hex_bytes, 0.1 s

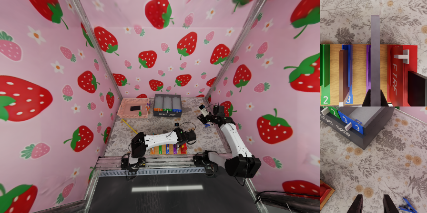R 352 676 436, -32 73 61, 85 -6 53, 30. L 140 747 274, 5 91 42, 100 -6 2, 9. Camera 893, 0 77 63, 100 0 0

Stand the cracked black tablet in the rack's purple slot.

8008008007FA7F97FAA9A8018048007F68007FFFFF
